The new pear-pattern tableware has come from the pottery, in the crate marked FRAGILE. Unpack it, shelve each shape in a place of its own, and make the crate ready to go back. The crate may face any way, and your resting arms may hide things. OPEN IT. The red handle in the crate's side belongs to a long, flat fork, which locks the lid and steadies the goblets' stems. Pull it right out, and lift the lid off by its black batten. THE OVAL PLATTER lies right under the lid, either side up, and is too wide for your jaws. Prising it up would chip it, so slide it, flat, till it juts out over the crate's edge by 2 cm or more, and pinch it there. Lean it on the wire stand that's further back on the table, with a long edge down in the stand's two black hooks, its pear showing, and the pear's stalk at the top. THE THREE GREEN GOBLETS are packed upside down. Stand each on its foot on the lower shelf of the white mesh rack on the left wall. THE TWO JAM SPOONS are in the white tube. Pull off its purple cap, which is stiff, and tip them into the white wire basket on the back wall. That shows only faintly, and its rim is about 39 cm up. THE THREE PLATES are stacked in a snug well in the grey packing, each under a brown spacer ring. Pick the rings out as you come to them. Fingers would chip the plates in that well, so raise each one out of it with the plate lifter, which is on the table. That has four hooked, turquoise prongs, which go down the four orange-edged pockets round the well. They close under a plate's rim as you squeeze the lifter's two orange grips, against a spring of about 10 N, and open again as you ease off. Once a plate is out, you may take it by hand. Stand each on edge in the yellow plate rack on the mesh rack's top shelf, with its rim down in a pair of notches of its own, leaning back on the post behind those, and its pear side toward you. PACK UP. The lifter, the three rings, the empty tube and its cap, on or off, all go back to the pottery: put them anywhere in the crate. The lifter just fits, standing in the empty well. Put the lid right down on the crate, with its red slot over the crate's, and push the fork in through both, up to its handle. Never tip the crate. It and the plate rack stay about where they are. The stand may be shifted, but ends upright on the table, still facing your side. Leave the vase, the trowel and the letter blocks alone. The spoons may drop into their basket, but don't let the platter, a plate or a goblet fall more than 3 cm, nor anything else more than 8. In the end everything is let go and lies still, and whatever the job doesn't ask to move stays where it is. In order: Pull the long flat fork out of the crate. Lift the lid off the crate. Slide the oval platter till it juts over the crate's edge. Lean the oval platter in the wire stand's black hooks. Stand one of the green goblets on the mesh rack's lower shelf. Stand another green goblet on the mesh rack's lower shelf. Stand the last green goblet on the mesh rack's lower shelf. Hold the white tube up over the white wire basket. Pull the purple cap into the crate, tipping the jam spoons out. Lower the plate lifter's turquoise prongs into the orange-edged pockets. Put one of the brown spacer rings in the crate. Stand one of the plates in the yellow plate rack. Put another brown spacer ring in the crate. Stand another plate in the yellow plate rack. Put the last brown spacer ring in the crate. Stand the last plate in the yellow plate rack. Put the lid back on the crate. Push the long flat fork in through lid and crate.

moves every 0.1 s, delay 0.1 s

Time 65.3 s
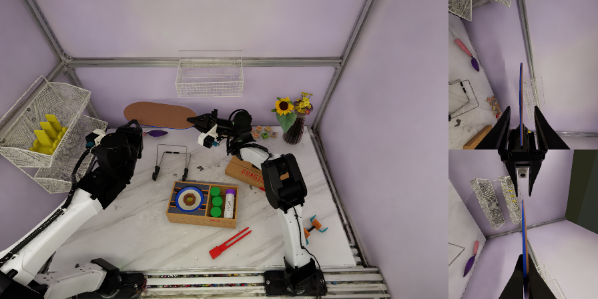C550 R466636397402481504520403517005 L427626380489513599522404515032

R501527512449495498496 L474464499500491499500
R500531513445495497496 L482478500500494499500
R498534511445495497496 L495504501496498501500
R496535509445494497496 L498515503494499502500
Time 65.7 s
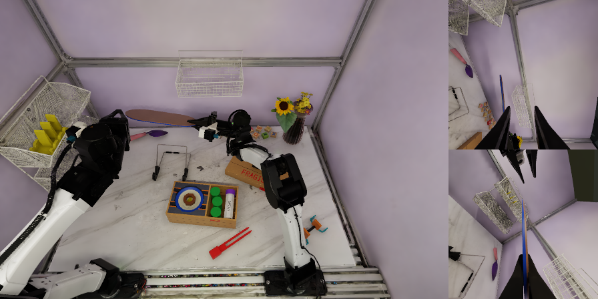C550 R465639399402484506517417553005 L421613378482509598519403512032

R494534506446493497496 L498513503495499501500
R491533504446493497496 L499511503496499501500
R490532502447492497496 L499508502497499500500
R491531502448492497496 L499505501
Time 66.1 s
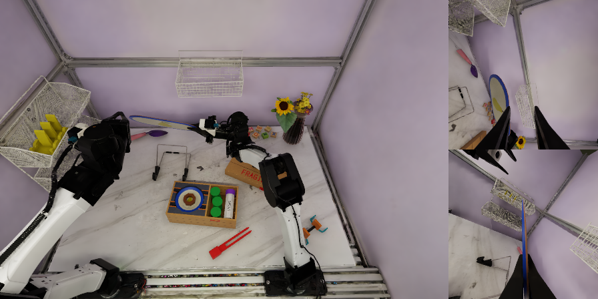C550 R465648402401489509513452587005 L421616378482512598520403516032

R491532502448492497496 L499502500
R491531502449492497496
R492530502450492497496
R494530501450492497496
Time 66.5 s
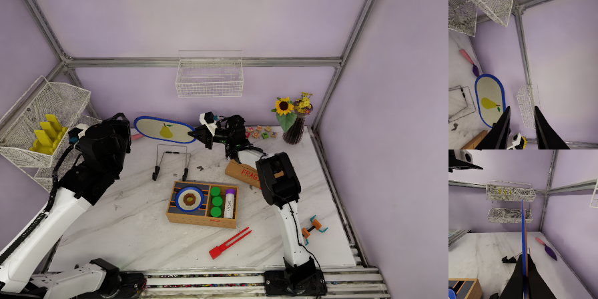C550 R463658405401495510510498599005 L421617378481513597520404517032

R498530503452493497496
R501530505454494497496
R503529506461495498496
R503527505468496498496
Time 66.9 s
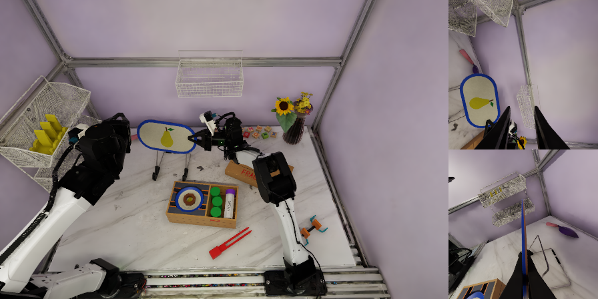C550 R462669408400501509509542590005 L421617378481513597520404517032

R502525503477496499496
R500522501484496500496
R498521498490495500496
R497521497494495500496
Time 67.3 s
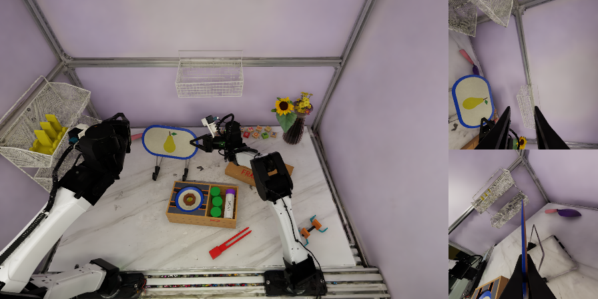C550 R463679410401505510511563577005 L421617378481513597520404517032

R497510496498494501496
R497501496501494501496
R498492495503494502496
R498489495504494502496
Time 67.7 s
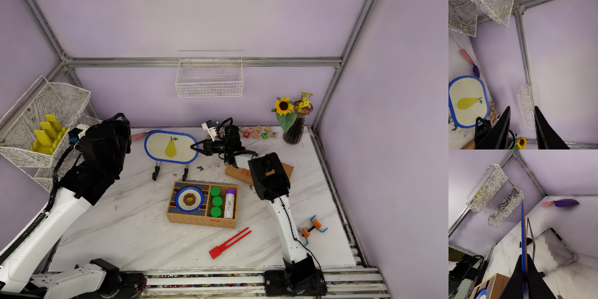C550 R463686411401507509512568572005 L421617378481514597520404517032

R498490494504494502496
R498490494504494502496
R498492494503495502496
R499496495502496501496
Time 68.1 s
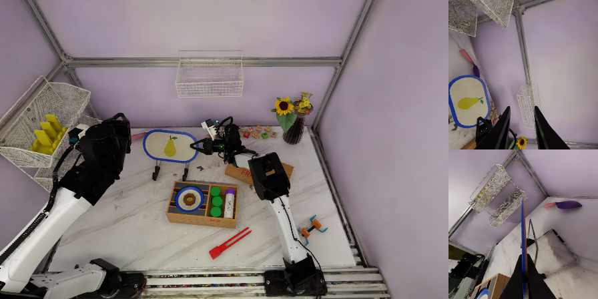C550 R462684410400506507509567574005 L421617378481514597520404517032

R500499497
hold
hold
R500502501
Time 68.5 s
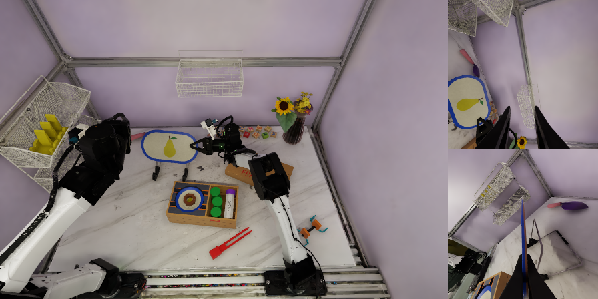C550 R462682409400505504506566575005 L421617378481513597520404517032

R500502501
R500502501
R500502501
R500502501
R500502501
R500502501
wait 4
R500509498 L512497500504515520500
R500518495501501498496 L524494500508530539500
R500523494 L527495498509536550507
R501526493 L528489495512538552507
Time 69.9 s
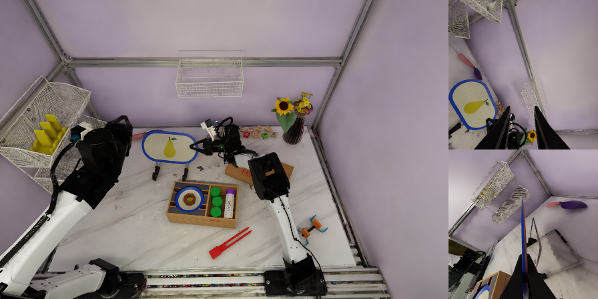C550 R462684409400506504507565575005 L422620379491511599540409514034

R500523492 L528489493513538551507
R499520490 L526494491512537550500
R497515488 L525499492510537550505
R496513486 L525502493509537550500
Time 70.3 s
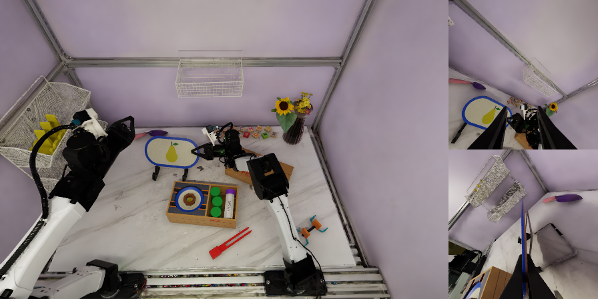C550 R463691408400508506510566575005 L425620379519507598577438489043

R494512484 L523505492508537549506
R493516482 L521505491508538549500
R493520481498498499496 L519506488507537548505
R494524480495497498496 L518507486506537547500
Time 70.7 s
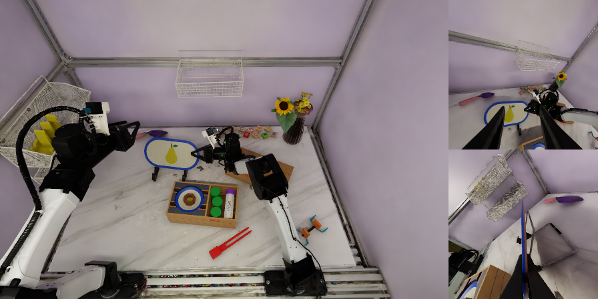C550 R463692406400505507509562578005 L427621380543516589590479461049

R497520485495498498496 L516508485505537546505
R500517490494498498496 L513510484504537546500
R500517490494498497496 L513512482503537545506
R500517490494498497496 L513514480502537545500
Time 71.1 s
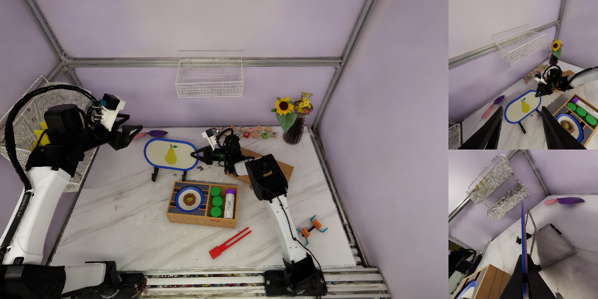C550 R463692405400504508509560579005 L430620380556535575573522435055

R500517490493498497522 L512514480501536544505
R500517490493498497522 L511513480500535544500
R500517490493498497516 L515505490504530538505
R500516490494498498500 L517497499507525532500
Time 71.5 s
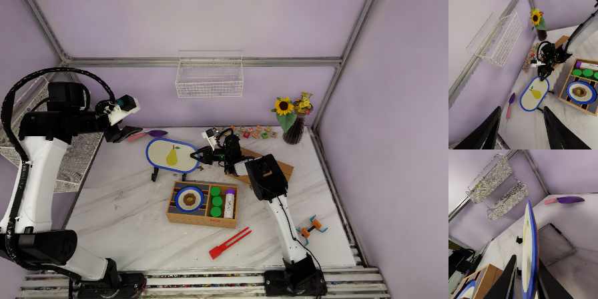C550 R463693405400505508509561579025 L432618381557555561534551421061

R509510489495497498500 L514504499504517521500
R519503489497496499500 L510512497500510512500
R527500491497497498500 L506521491494505506500
R531491496497499498500 L506517493494503503500
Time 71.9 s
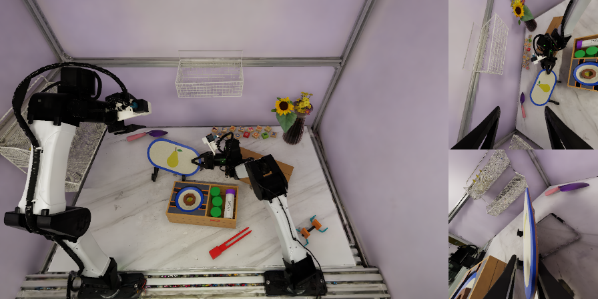C550 R464699400400508503508566575025 L436617383554563556509562422064

R535474502497504496500 L506507492497503501500
R534461503496506494500 L506503492498503500500
R531463491492512485500 L505501493
R528470480488516477500 L505498492
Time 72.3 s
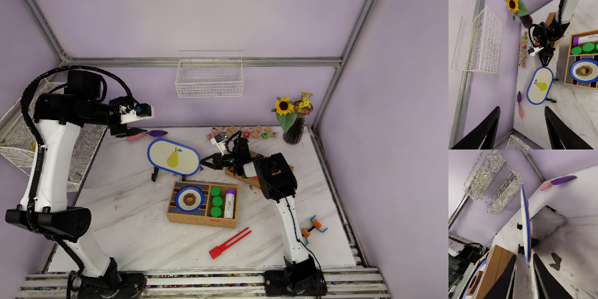C550 R475697400401514506514570570025 L437621383553566553507559420064

R527485459482520467505 L505498492
R525499444477522460505 L505498492
R526510431473524455507 L505498493
R530516427472525452500 L503497493
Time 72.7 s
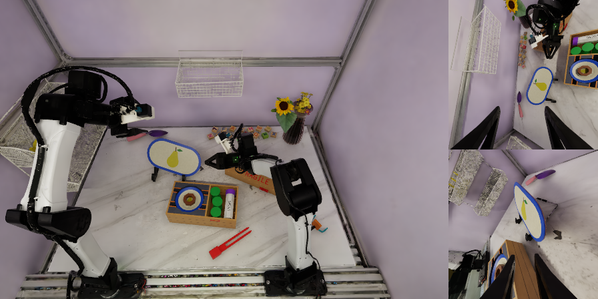C550 R481687388411542519545571554031 L437621383553567553506559420064

R536513429472527451506 L502497494
R541509432473530451500 L502496496
R542506432474531451506 L502495497
R542499433476531452500 L502496499
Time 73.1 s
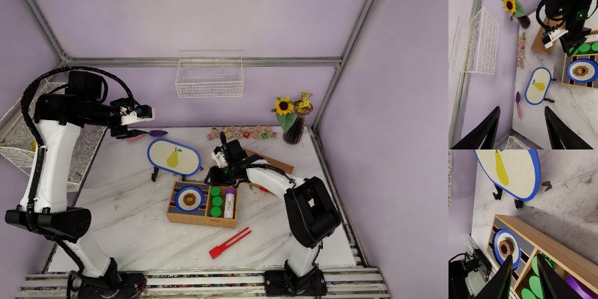C550 R485689365442580518581553527038 L437621381553567552506558419064

R533494440480529456506 L501497500
R526493445483526459500 L501498501
R519503459487521467500
R516516469489517473500
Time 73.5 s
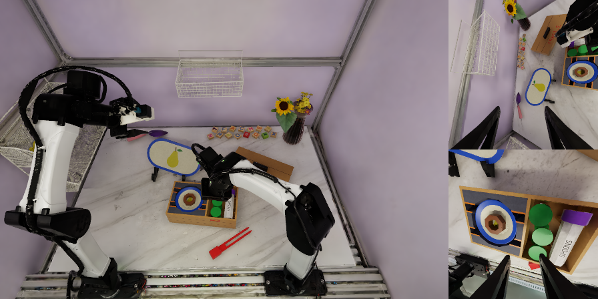C550 R486686347478597509598522503044 L438620381554566552506559419064

R521521482493514480500
R519518492497511487500
R516511499500508492500
R514510499500506494500
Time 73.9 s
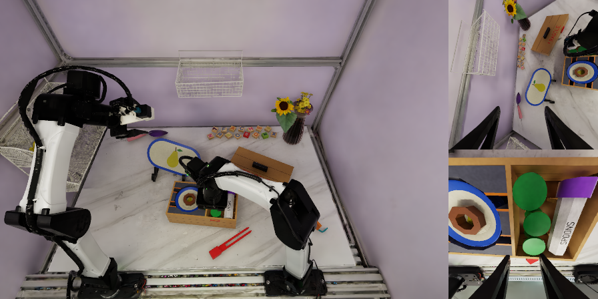C550 R488693341495600502600505493044 L438620381554566552506559419064

R511505501500504495500
R509503502501504496500
R508501502501504496500
R509501502501504496500
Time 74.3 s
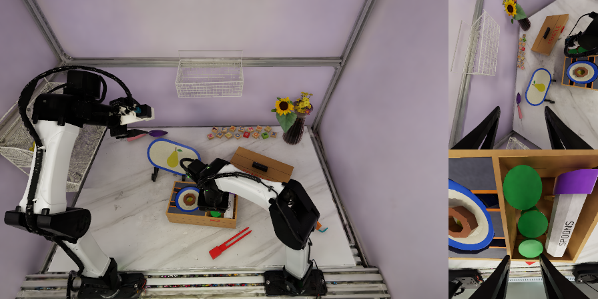C550 R489694340496600501600504491044 L438620381554566552506559419064

R509501502501503496500
R509501502501503496500
R508501501500503496500
R507501500500502497500
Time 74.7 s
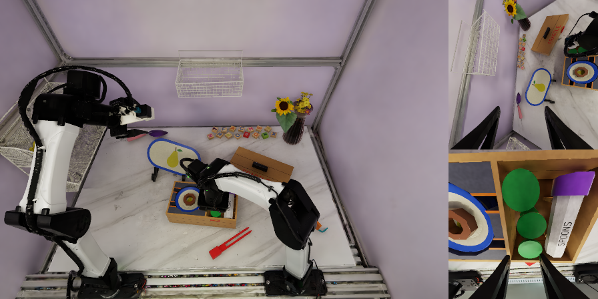C550 R489694341497600502599503490044 L438620381554566552506559419064

R505501499
R503501498
R502500498
hold
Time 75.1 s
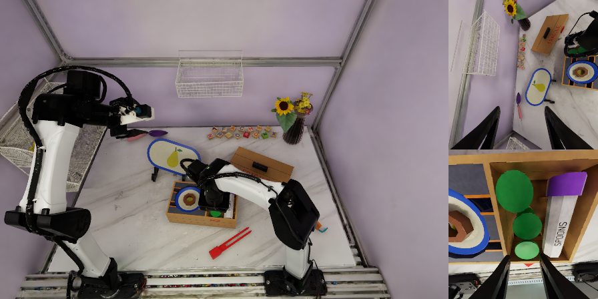C550 R491694340499600503599501489044 L438620381554566552506559419064

hold
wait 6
R500505503
R501509505501500502500
R500513505
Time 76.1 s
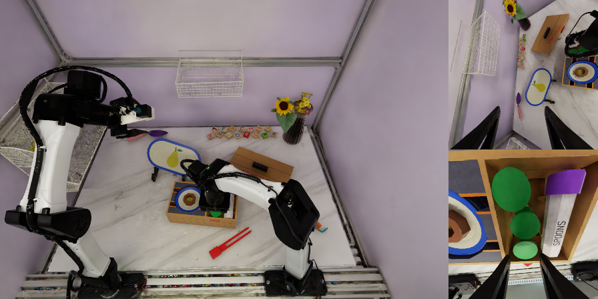C550 R491695340500600502599500488044 L438620381554566552506559419064

R499513507
R496510506501500503500
R500514504
R502513502500500499500
